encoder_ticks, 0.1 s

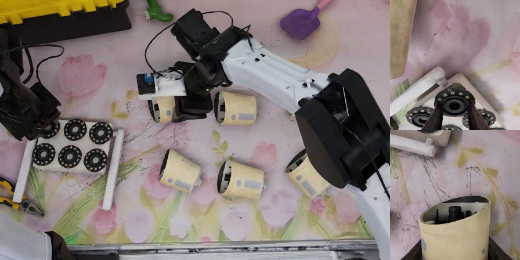R joints 41 138 110 -44 -28 -55, 338 113 29, -13 54 -83, 98 20 -2, 62. L joints 12 97 61 -53 -1 -35, 282 370 52, 0 0 -100, 74 -67 0, 32. Camera -5 2 861, 33 8 -94, 3 -100 -7
2514,3620,3300,1544,1728,1418,62,2187,3152,2738,1448,2042,1655,32

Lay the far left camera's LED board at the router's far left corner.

2514,3620,3305,1538,1730,1419,93,2188,3152,2738,1448,2043,1655,47
